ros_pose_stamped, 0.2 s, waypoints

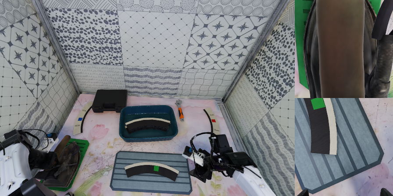R 191 -209 117, 20 43 -88, 92 -40 2, 79. L 165 444 128, 16 -7 -98, -1 -100 7, 33. Camera -55 14 820, 69 1 -72, 4 -100 2
right_pose: {position: {x: 0.1912, y: -0.2086, z: 0.1167}, orientation: {x: -0.810, y: -0.533, z: -0.208, w: 0.127}}
right_gripper: {position: 0.0786}
left_pose: {position: {x: 0.1649, y: 0.4442, z: 0.1283}, orientation: {x: 0.996, y: -0.002, z: 0.083, w: 0.034}}
left_gripper: {position: 0.0327}

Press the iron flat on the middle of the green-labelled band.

right_pose: {position: {x: 0.1852, y: -0.2161, z: 0.1195}, orientation: {x: -0.784, y: -0.549, z: -0.242, w: 0.162}}
right_gripper: {position: 0.0788}
left_pose: {position: {x: 0.1870, y: 0.4586, z: 0.1642}, orientation: {x: 0.988, y: -0.013, z: 0.151, w: -0.013}}
left_gripper: {position: 0.0000}
